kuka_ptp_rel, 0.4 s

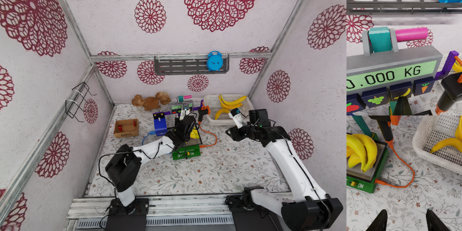R joints 3 66 67 -54 -14 -15, 298 -245 242, 58 27 -77, 41 -91 -1, 49. L joints -49 101 71 13 -42 -12, 412 -3 262, 97 -10 -20, -10 -99 0, 0. Camera -121 67 881, 64 -1 -77, -3 -100 -2

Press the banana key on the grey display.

R: PTP_REL {A1 0.00, A2 0.00, A3 0.00, A4 0.00, A5 0.00, A6 -0.07}
R: GRIP(49.8)
L: PTP_REL {A1 1.06, A2 0.60, A3 0.74, A4 0.74, A5 0.20, A6 0.64}
